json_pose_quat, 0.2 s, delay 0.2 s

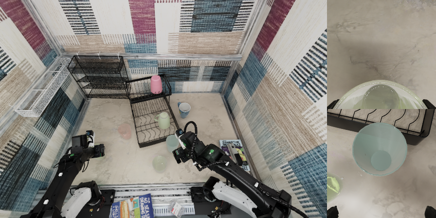R 189 -163 152, 48 28 -83, 49 -87 -1, 93. L 236 335 80, 55 6 -83, 11 -99 0, 82. Camera -116 -62 882, 63 -1 -78, -3 -100 -1
{"right": {"position": [0.189, -0.163, 0.152], "rotation": [0.079, -0.926, -0.241, -0.278], "gripper": 0.093}, "left": {"position": [0.236, 0.335, 0.080], "rotation": [0.016, -0.956, -0.051, -0.288], "gripper": 0.082}}

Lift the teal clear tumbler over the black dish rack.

{"right": {"position": [0.209, -0.131, 0.173], "rotation": [0.085, -0.910, -0.200, -0.353]}, "left": {"position": [0.229, 0.334, 0.087], "rotation": [0.012, -0.958, -0.051, -0.283], "gripper": 0.093}}
